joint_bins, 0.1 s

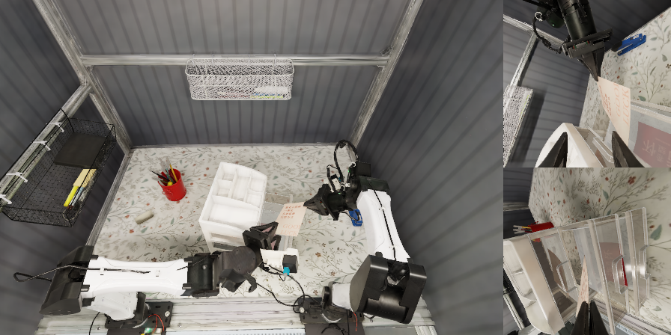R joints -15 78 67 -68 -47 21, 275 -245 204, 30 68 -67, -36 -57 -74, 0. L joints -84 86 59 10 -40 53, 156 -123 267, 72 -66 -23, -45 -19 -87, 43. Camera -118 -56 886, 63 -1 -77, -2 -100 -1

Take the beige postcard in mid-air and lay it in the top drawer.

121 124 127 128 125 138 0 128 128 128 128 128 128 115
